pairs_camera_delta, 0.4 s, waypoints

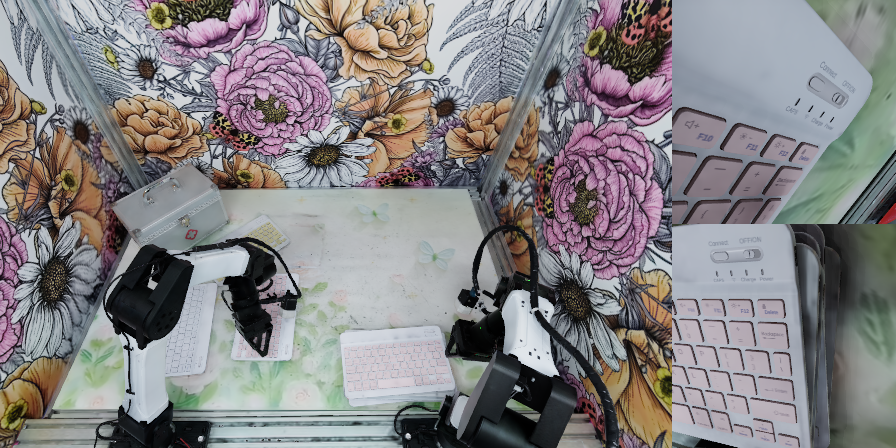R 266 283 785, -33 61 71, 94 24 23, 40. L -183 295 860, 20 95 22, 53 9 -84, 41. Camera 877, 0 -65 -76

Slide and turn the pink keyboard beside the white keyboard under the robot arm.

R: position x=+0 y=+0 z=+0 | L: position x=+75 y=-31 z=+41 rotation rx=+9.2 ry=-4.1 rz=-15.6 grip=-1
